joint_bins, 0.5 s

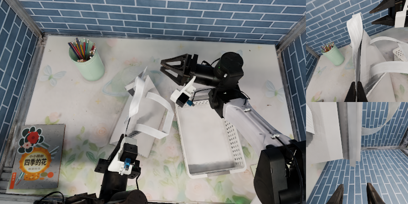R joints 16 117 80 38 -65 -89, 461 -25 266, 19 98 1, 0 -1 100, 35. L joints -72 69 52 -25 -64 -20, 230 80 262, 96 -3 -29, -13 -94 -33, 3. Camera 147 -1 796, 34 1 -94, 6 -100 1

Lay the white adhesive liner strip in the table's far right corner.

128 129 128 129 128 129 101 128 128 128 128 128 128 0
